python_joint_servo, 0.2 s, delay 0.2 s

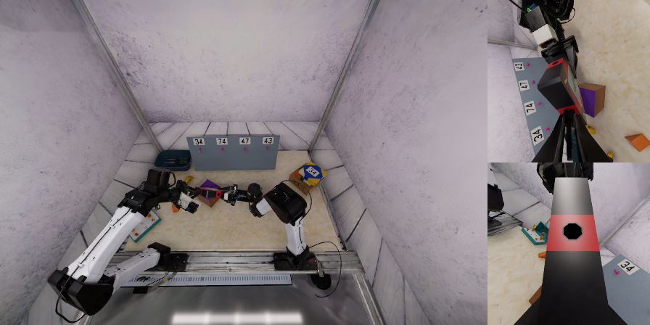R joints 37 114 41 80 -46 -31, 280 60 179, 11 99 8, 79 -14 59, 30. L joints -18 56 58 -49 27 103, 233 150 259, 45 -62 -65, -54 39 -75, 11. Camera -142 -67 893, 66 0 -75, 0 -100 0
right.servo_j([0.653, 1.989, 0.710, 1.393, -0.809, -0.534])
right.gripper.move(0.030)
left.servo_j([-0.317, 0.973, 1.019, -0.862, 0.464, 1.795])
left.gripper.move(0.011)

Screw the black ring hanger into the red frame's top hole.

right.servo_j([0.651, 1.987, 0.712, 1.394, -0.809, -0.548])
right.gripper.move(0.000)
left.servo_j([-0.319, 0.971, 1.019, -0.867, 0.460, 1.783])
left.gripper.move(0.030)
